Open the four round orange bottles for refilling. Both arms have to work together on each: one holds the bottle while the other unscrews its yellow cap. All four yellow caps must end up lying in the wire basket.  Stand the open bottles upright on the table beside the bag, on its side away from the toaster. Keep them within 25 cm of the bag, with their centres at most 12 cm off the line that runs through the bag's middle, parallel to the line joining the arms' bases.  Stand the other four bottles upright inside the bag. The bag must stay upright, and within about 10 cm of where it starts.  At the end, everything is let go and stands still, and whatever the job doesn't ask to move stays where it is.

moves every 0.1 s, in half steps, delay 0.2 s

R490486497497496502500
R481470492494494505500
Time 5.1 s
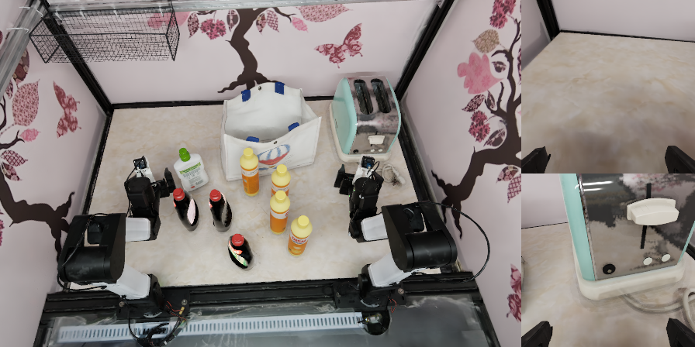C560 R572720381517530594598502482090 L406722378478538590597502523089

R465452494490488507500
R449444499490484510500
R432444499481478512500
R422448493473474510500
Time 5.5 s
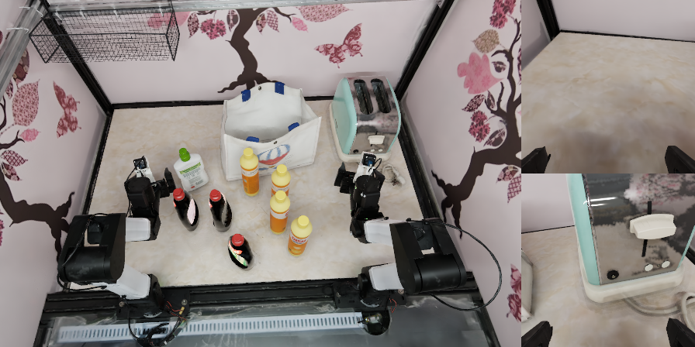C560 R568711381513529595599504485090 L406722378478538590597502523089

R409432486467470513500
R400422480463468511500
R390422473457466510500
R386428466455464507500
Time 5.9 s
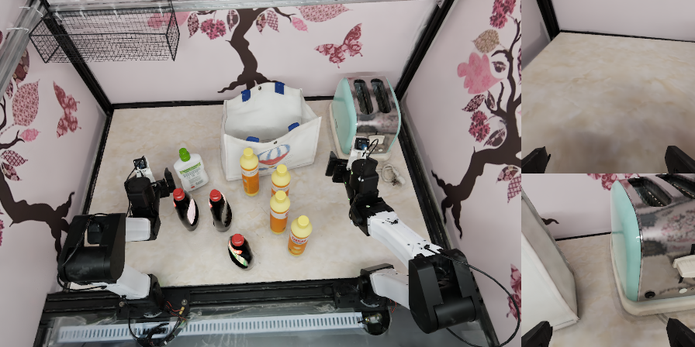C560 R554695382496536593600510500090 L406722378478538590597502523089

R381440459454464502500
R377452457455464497500
R369470456457464490472
R366476456463466488472
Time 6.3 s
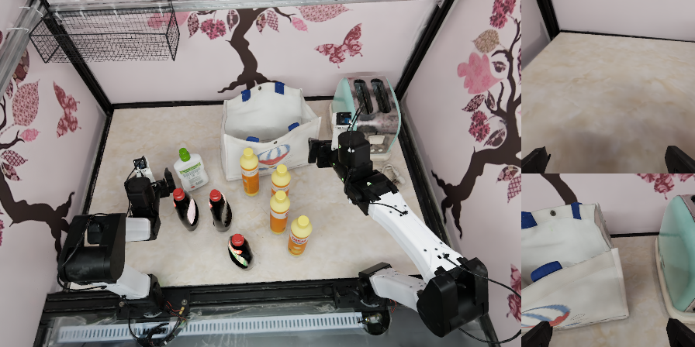C560 R534677380476548585597514519090 L406722378478538590597502523089

R362484456471466484485
R359488459478466481500
R357496463484464479500
R357498467490464480500
